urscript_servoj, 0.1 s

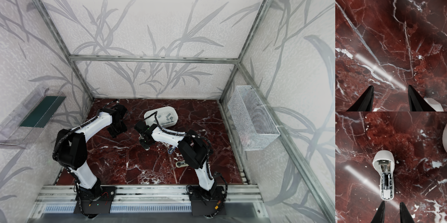R joints 52 116 86 -43 3 11, 281 46 60, 22 19 -96, 65 -76 0, 19. L joints -16 101 76 -61 -8 -55, 327 230 96, 10 11 -99, 63 -78 -3, 50. Camera -130 -64 901, 63 -2 -78, -1 -100 3
servoj([0.9099, 2.0320, 1.4973, -0.7423, 0.0599, 0.1911]) # right
rq_move(202) # right
servoj([-0.2820, 1.7638, 1.3230, -1.0620, -0.1411, -0.9675]) # left
rq_move(118) # left

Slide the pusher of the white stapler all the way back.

servoj([0.9053, 2.0653, 1.4819, -0.7073, 0.0571, 0.1859]) # right
rq_move(204) # right
